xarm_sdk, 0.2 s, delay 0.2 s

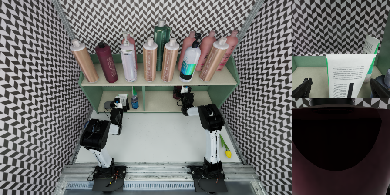R 597 -207 180, 99 9 9, 9 -100 1, 93. L 450 267 180, 100 1 3, 1 -100 -2, 88. Camera -110 65 899, 63 1 -78, 0 -100 -1
right.set_servo_cartesian([596.9, -206.7, 179.8, 3.1, -84.7, -177.9])
right.set_gripper_position(837)
left.set_servo_cartesian([449.8, 266.6, 180.4, -32.2, -88.3, -147.2])
left.set_gripper_position(790)

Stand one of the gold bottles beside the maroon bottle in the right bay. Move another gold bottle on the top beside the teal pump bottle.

right.set_servo_cartesian([569.0, -209.6, 202.7, -2.7, -81.8, -172.2])
right.set_gripper_position(848)
left.set_servo_cartesian([414.5, 260.7, 182.1, -41.8, -88.6, -138.1])
left.set_gripper_position(795)
